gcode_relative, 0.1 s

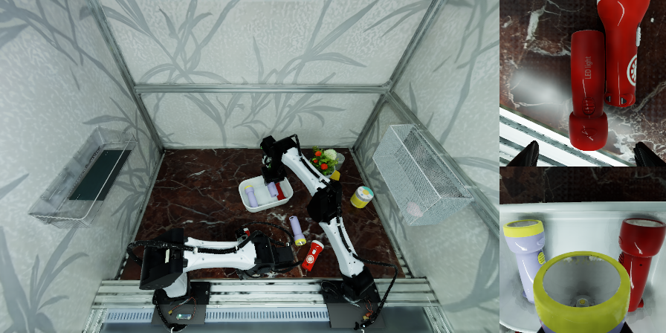R 420 -36 110, 2 14 -99, 27 -96 -13, 36. L 87 59 83, 25 13 -96, 46 -89 0, 74. Camera -120 63 882, 64 -1 -77, -1 -100 0

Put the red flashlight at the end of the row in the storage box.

T1 G91 G1 X2.1 Y1.7 Z-2.9 A1.0 B0.0 C0.2 S0.0
T2 G91 G1 X0.7 Y-0.9 Z-3.6 A0.1 B-0.1 C0.3 S75.0
